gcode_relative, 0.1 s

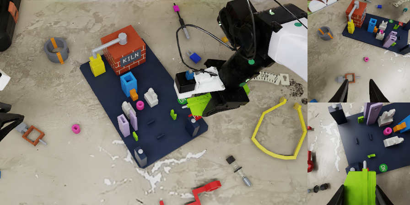R 312 -112 119, -12 42 -90, 97 24 -2, 47. L 262 267 185, 55 -48 -68, -65 -76 1, 33. Camera 11 17 709, 46 -3 -89, -3 -100 2

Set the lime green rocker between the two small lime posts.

T1 G91 G1 X0.8 Y10.5 Z-5.0 A0.2 B0.1 C2.4 S1.8
T2 G91 G1 X0.0 Y0.0 Z0.0 A0.0 B0.0 C0.0 S33.7
